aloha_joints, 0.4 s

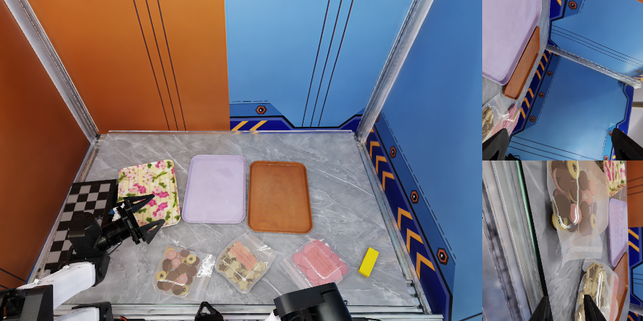R joints 107 109 63 -44 54 16, 42 39 59, 79 23 -57, 61 -11 79, 31. L joints 6 69 12 49 57 -104, 285 190 167, 62 -78 -7, 31 16 94, 94. Camera -128 -62 881, 64 0 -77, 0 -100 -1
[0.098, 1.197, 0.213, 0.854, 0.993, -1.819, 1.00, 1.859, 1.896, 1.093, -0.769, 0.951, 0.277, 0.33]

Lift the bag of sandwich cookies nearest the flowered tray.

[0.098, 1.197, 0.213, 0.854, 0.993, -1.819, 1.00, 1.750, 1.928, 1.026, -0.530, 0.939, 0.100, 0.32]
